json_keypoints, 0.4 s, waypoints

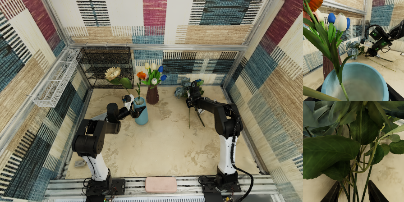R 550 -259 38, 63 -19 -75, 12 -93 34, 44. L 422 126 189, 57 -82 0, -82 -57 2, 77. Camera -115 65 884, 62 -1 -78, -2 -100 0
{"right": {"points": [474.4, -236.8, 127.7, 546.4, -229.2, 26.8, 554.4, -289.2, 48.5]}, "left": {"points": [354.0, 224.9, 188.5, 382.4, 98.6, 189.6, 462.2, 153.8, 188.1]}}

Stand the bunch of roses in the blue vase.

{"right": {"points": [475.1, -236.3, 126.4, 547.7, -228.0, 26.1, 556.1, -286.6, 47.0]}, "left": {"points": [352.6, 224.3, 189.1, 399.1, 110.3, 189.2, 444.1, 141.9, 188.3]}}
